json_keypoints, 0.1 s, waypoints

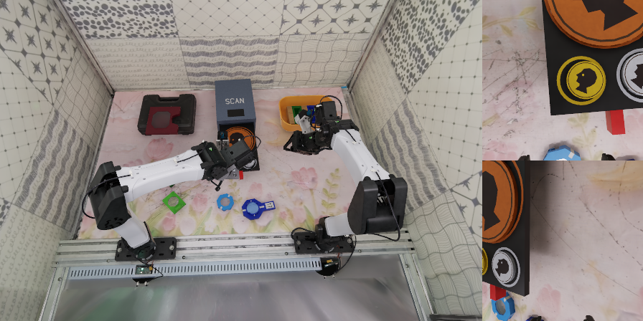R 298 -204 161, 29 51 -81, 8 -86 -51, 24. L 226 29 161, 49 -3 -87, -4 -100 1, 47. Camera -187 -10 941, 49 -2 -87, -4 -100 0
{"right": {"points": [262.8, -265.5, 258.1, 296.1, -185.3, 172.4, 299.7, -222.9, 149.9]}, "left": {"points": [167.4, 32.1, 265.4, 225.0, -4.4, 161.2, 227.7, 62.5, 160.8]}}

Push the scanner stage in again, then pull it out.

{"right": {"points": [236.9, -273.0, 269.6, 274.0, -206.3, 174.5, 279.3, -246.8, 158.3]}, "left": {"points": [165.9, -7.6, 266.0, 226.9, -41.7, 163.0, 227.7, 24.6, 162.8]}}
